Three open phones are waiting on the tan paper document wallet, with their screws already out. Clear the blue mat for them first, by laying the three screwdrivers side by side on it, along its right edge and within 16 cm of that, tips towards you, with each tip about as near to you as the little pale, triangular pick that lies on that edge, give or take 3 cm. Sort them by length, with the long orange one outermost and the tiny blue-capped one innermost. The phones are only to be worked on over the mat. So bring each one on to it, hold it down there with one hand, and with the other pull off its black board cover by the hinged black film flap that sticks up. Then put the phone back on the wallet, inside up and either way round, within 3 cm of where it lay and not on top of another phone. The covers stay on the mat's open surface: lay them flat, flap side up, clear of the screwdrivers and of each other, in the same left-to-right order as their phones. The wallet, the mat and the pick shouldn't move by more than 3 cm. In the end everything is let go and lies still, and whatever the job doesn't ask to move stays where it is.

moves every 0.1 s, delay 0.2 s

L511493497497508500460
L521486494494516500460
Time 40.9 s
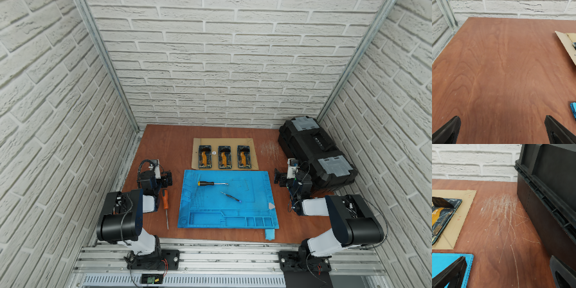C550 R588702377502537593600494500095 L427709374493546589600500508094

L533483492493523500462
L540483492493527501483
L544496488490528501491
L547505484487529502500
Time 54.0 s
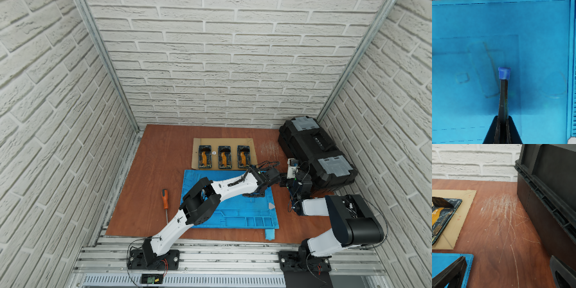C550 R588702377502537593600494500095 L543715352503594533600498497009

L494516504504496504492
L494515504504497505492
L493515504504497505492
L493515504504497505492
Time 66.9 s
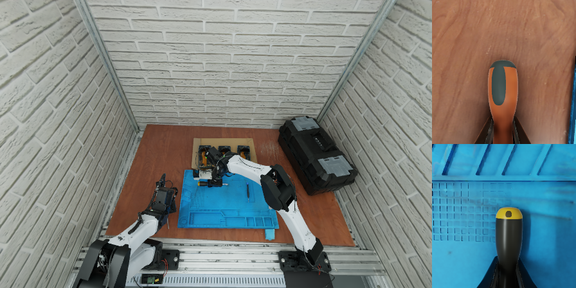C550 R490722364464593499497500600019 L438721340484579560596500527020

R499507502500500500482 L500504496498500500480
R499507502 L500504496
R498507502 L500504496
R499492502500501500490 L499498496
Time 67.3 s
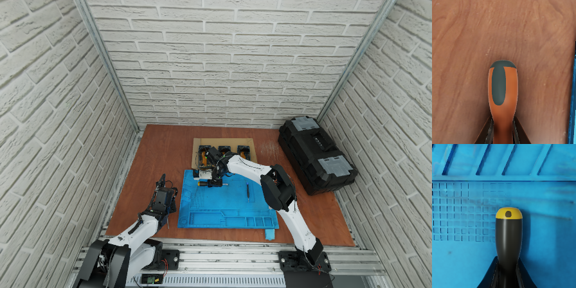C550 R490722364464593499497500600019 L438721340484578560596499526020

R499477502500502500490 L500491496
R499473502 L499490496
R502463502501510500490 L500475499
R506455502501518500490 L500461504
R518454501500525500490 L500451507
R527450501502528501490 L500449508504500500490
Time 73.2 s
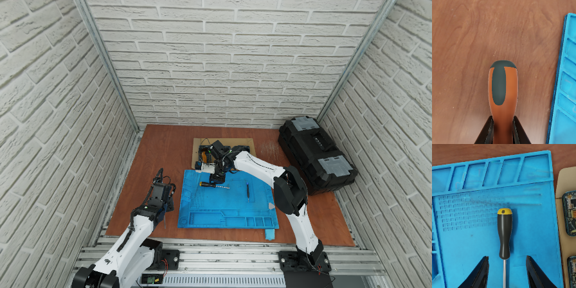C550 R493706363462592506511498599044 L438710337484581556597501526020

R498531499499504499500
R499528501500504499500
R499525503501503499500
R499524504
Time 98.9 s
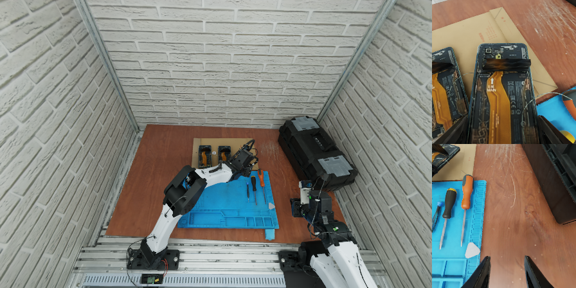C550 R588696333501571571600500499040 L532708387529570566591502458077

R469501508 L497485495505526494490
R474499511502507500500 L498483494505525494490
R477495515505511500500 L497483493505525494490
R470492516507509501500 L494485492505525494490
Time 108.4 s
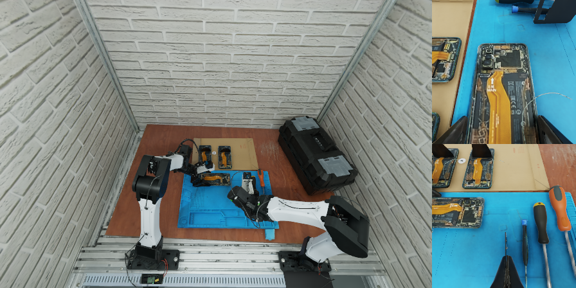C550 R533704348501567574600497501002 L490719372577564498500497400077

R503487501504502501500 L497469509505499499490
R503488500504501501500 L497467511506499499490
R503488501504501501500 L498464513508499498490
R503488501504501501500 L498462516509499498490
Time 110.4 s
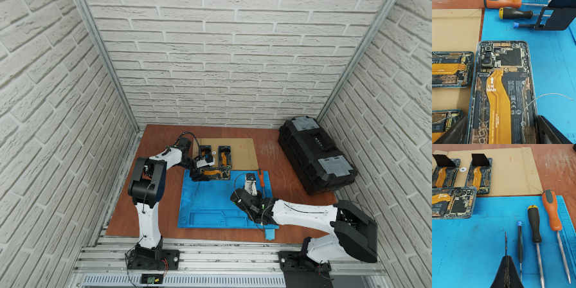C550 R534700347501563577600499499002 L490708373575566500501499400077

L500503498
L500504498
L500504498
L500504498
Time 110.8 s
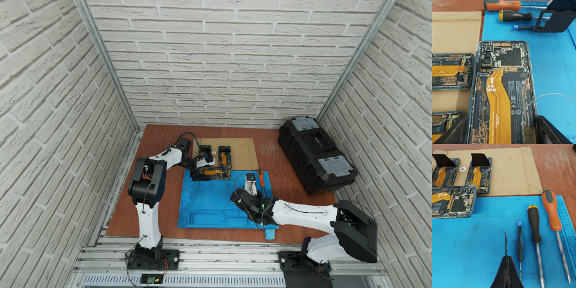C550 R535700347501563577600499499002 L490708373576565500501499400077

L500504498
L500503498
L500503499
L500502499
L500502499
R497508498499500502500 L500502499
R494516496499500504500 L500502499
R487521496499500506500 L500502499
R480524498500500508500 L500502499
R475522501500500509500
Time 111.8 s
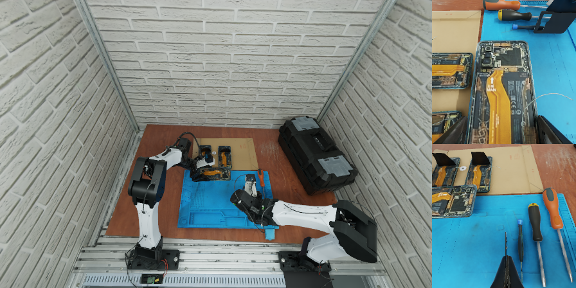C550 R534702346500564577600500499002 L490708373576565500501499400077

R474522502500500511500
R480528501498500509500
R485530500498500507500
R490528499498500505500 L510500504499492500490
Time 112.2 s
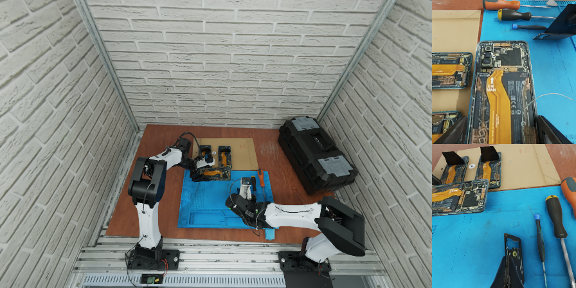C550 R527707346495562578600509500002 L490708373576565499501498400077

R489522500500500505500 L521499509499484500490
R490513501500500505500 L529496514500477500490
R493507501500500504500 L534486522504473501490
R496506501 L534475532509469500490
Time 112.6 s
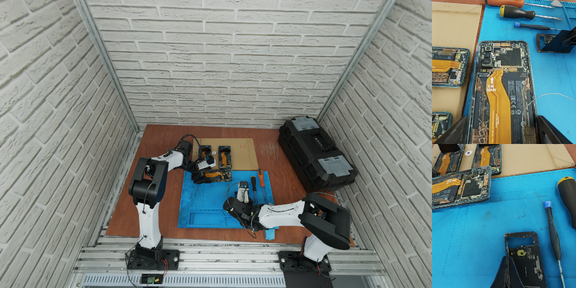C550 R525715345494563577599512499002 L493712371576566501507492401077

R497506500 L532472538510467500490
R498506500499499501516 L531473539510465499490
R499506500499499500515 L530474539510465499490
R499505500499499500512 L528473539510464499490
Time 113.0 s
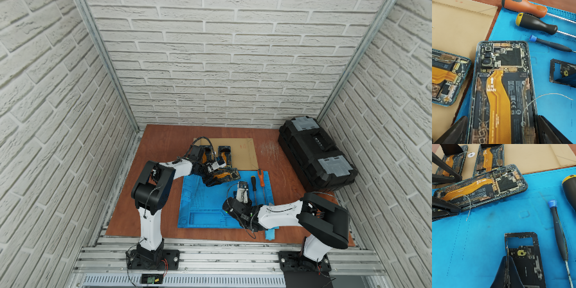C550 R524716345492563578599514499003 L504713372571569515529491405077

R500503501 L528471540511464498490
R502488495 L527471540511464498490
R504473489 L527470542511464498490
R505471488 L520472541511470497490
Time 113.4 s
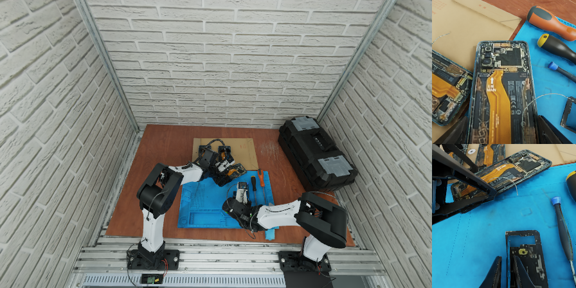C550 R523717345491563577599515499016 L515713375562571533553493416077

R505461486 L516475539511472497490
R507459486502502498500 L514478535510472498490
R508456485502502497500 L516478534510473498490
R522460489503503496524 L520477532510472498490
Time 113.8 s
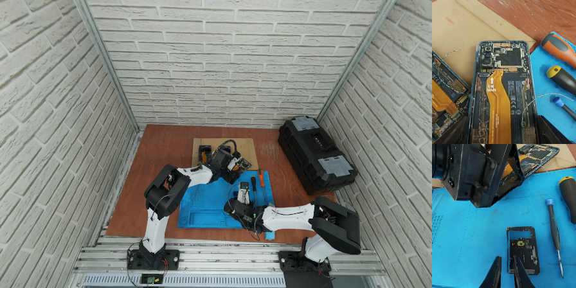C550 R524710341490564576599515501016 L523711379552571546570495429077

R537469492503503494524 L520477530510472498490
R542478495503503493513 L515478529509473499490
R548489497503503492500 L513479528509473499490
R551495501503502491500 L511480528508472499490
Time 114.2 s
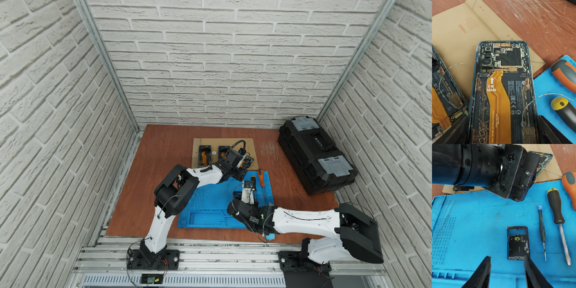C550 R526700338489563577599516501039 L530710383544571556581497441077

R552498502503502491500 L511480528509472499490
R550496502504500491500 L510481529509472500490
R547495502504499492500 L507483530509472500490
R544496502503499492500 L503484531508472501490
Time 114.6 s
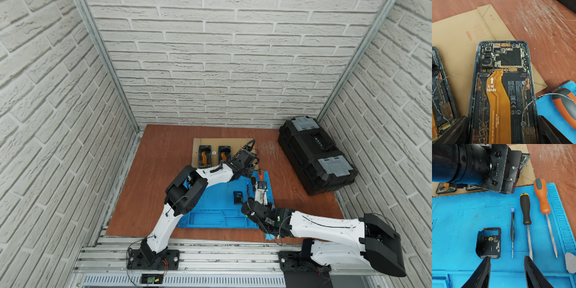C550 R542698337494562578599512499040 L538710387531571564591498459077

R543497501502498493500 L497487533508472501490
R540499500501497492500 L492490533508474502490
R537501499500497492500 L489491530508476502490
R527501498500496493500 L487491525508480502490
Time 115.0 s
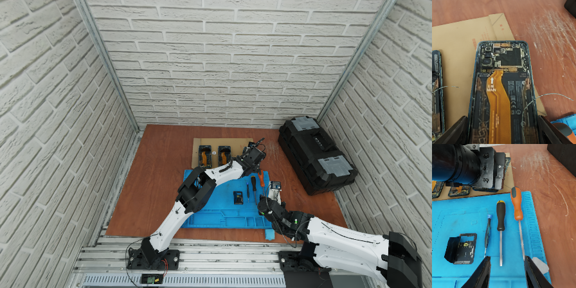C550 R557697338498559581600508497040 L543710394519570569597498476077

R520501498499496494500 L486494521508484502490
R517501497499496494500 L487495518509487502490
R515501498499496495500 L490495518510490502490
R513501498499497496500 L491494518510491501490
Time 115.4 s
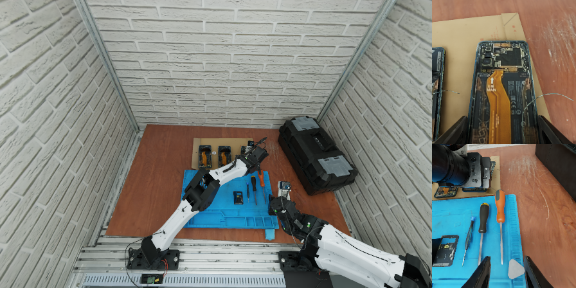C550 R566697338500558581600504497040 L543713398510572569599499487077

R511501498499497496500 L493490519511492500490
R509501498500497497500 L494488520511492500490
R509501498500497497500 L494488521511492500490
R509501498500498497500 L493491521511492500490
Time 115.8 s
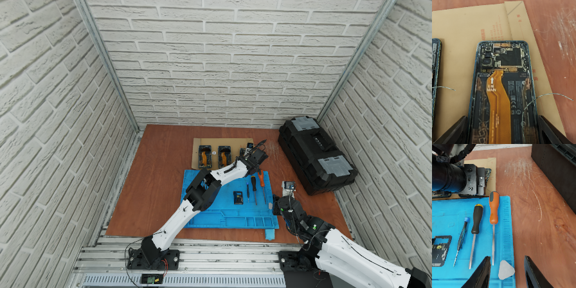C550 R570697338500557582600503497040 L543718398508572568599500488077

R507499498500498498500 L492492521511492500490
R505499498 L491491519510492500490
R503499498 L491491518509492501490
R502500499 L490490516509492501490
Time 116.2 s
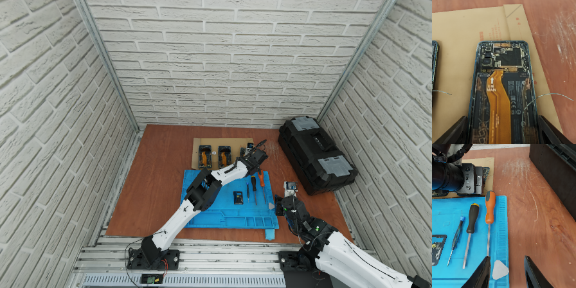C550 R573697338501557582600502498040 L543718399508571570599499489077

L490490516509492501490
R502499499 L490490515509493501490
R502499499 L490490516509493501490
R501499499 L490490515508493501490
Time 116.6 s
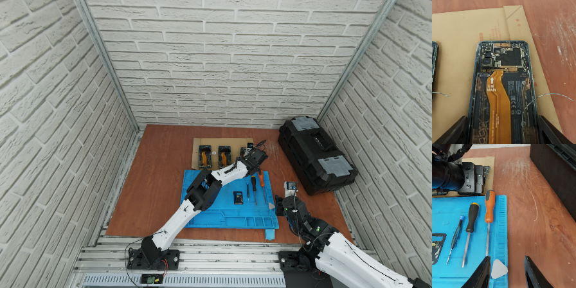C550 R573697338500558582600501499040 L543718400508571570599499489077

L491490512507494502490
L494490508506495501490
L498490505505497500490
L501490503503498500490
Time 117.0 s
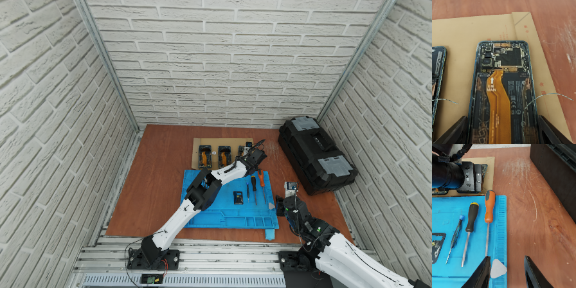C550 R573697338500558582600501500040 L541718402504568573600501493077

L501493501
L502495499
L501500497
L500502497
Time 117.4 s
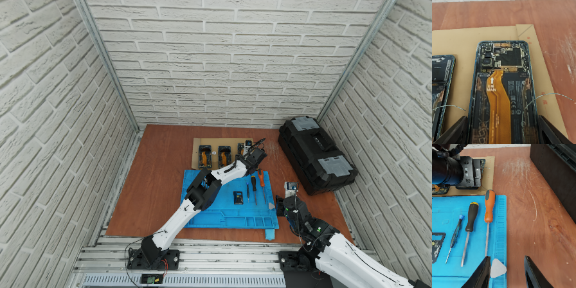C550 R573697338500558582600500500040 L541716404503565576600501496077

L500502497
L500501498
hold
hold
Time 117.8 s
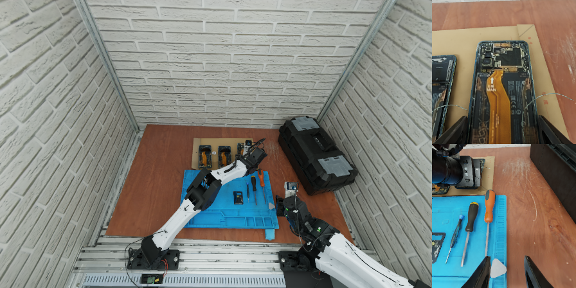C550 R573697338500558582600500500040 L540716404502565576600501496077

hold
hold
L501505499
L500510499
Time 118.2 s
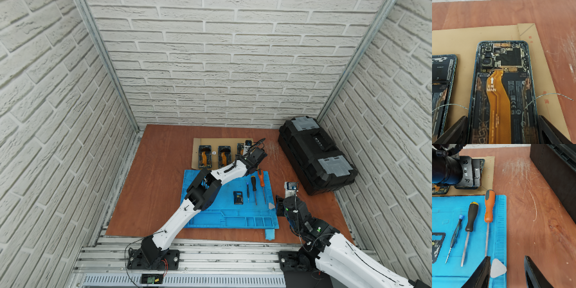C550 R573697338500558582600500500040 L540716404502565576600502496077

L500512499
L500514499
L499514498
L499512498
L499511498
L500509499
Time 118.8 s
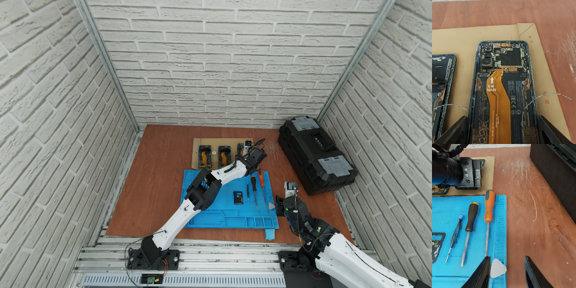C550 R573697338500558582600500500040 L540717404502565576600501496077

L500509499500501499517
L500509498500501499517
L500508498500501500516
L500504498
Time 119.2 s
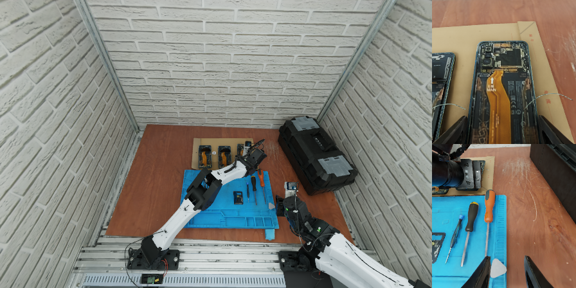C550 R573697338500558582600500500040 L540718404502565576600501496085

hold
L499502498
L499485497
L499468497
